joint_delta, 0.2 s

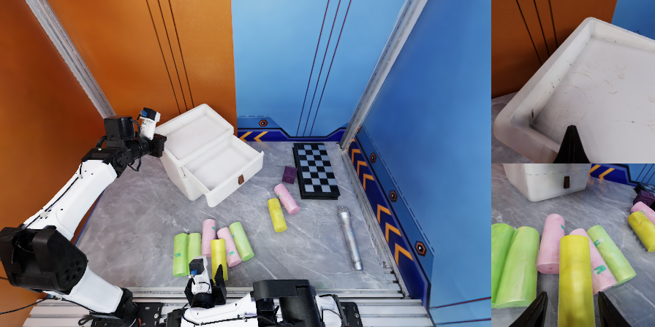R joints 97 120 84 -72 60 98, 107 44 97, 89 -6 -46, 3 -98 19, 51. L joints -3 96 88 -23 14 10, 495 233 282, 83 -28 -48, -33 -94 -2, 0. Camera -58 -63 795, 65 0 -76, 0 -100 -1

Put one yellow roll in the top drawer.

R463489417681500388504 L500507501466494500501
